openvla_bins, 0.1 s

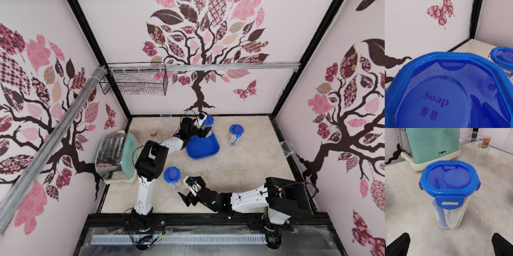R -33 294 785, -73 -20 65, 61 -63 49, 91. L 88 -19 982, 74 -33 59, 65 58 -50, 68. Camera 910, -2 -63 -77

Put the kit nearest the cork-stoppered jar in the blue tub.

125 127 130 128 127 127 255 129 129 130 131 129 125 77
